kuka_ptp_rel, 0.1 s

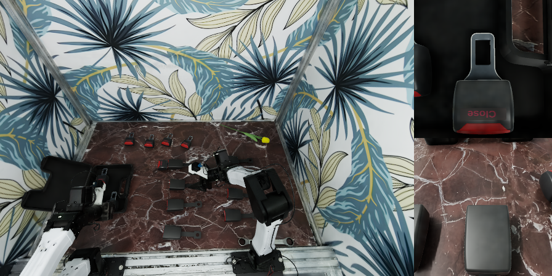R joints 18 106 54 -2 -57 -51, 321 -47 72, 2 89 -45, 100 -3 -1, 66. L joints 2 47 27 -41 0 0, 205 309 70, 46 1 -89, 2 -100 0, 64. Camera -74 -72 894, 61 -6 -79, -4 -100 4

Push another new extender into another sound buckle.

R: GRIP(66.4)
L: PTP_REL {A1 -0.11, A2 -0.02, A3 -0.02, A4 0.00, A5 -0.06, A6 -0.10}
